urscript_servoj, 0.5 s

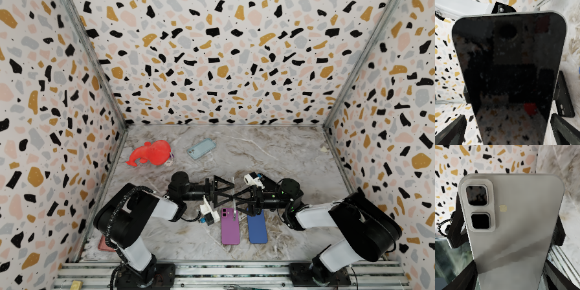R joints 32 89 21 66 -59 90, 199 -12 179, -1 100 -2, -2 -2 -100, 71. L joints -29 96 27 69 61 91, 233 8 182, 0 -100 0, 1 0 -100, 93. Camera -136 61 893, 64 -1 -77, -1 -100 1
servoj([0.5555, 1.5615, 0.3645, 1.1556, -1.0274, 1.5659]) # right
rq_move(62) # right
servoj([-0.5057, 1.6822, 0.4749, 1.1988, 1.0671, 1.5929]) # left
rq_move(4) # left

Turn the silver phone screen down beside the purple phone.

servoj([0.5490, 1.4474, 0.4237, 0.7944, -1.0407, 1.3997]) # right
rq_move(91) # right
servoj([-0.3720, 1.5749, 0.3979, 1.1237, 1.1819, 1.5542]) # left
rq_move(0) # left
